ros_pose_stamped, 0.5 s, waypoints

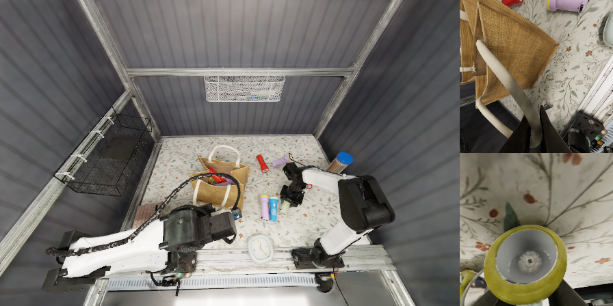R 237 -237 14, -16 9 -98, -55 -84 1, 35. L 131 129 214, 56 -9 -82, -81 -25 -53, 10. Camera -51 61 796, 63 -1 -78, -2 -100 0
right_pose: {position: {x: 0.2368, y: -0.2369, z: 0.0141}, orientation: {x: -0.954, y: 0.284, z: 0.090, w: 0.020}}
right_gripper: {position: 0.0351}
left_pose: {position: {x: 0.1306, y: 0.1290, z: 0.2143}, orientation: {x: -0.746, y: 0.595, z: -0.261, w: 0.146}}
left_gripper: {position: 0.0100}

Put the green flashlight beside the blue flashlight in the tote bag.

right_pose: {position: {x: 0.2563, y: -0.1919, z: 0.1133}, orientation: {x: -0.978, y: 0.196, z: 0.025, w: 0.068}}
right_gripper: {position: 0.0000}
left_pose: {position: {x: 0.1321, y: 0.1278, z: 0.2160}, orientation: {x: -0.745, y: 0.594, z: -0.267, w: 0.147}}
left_gripper: {position: 0.0000}
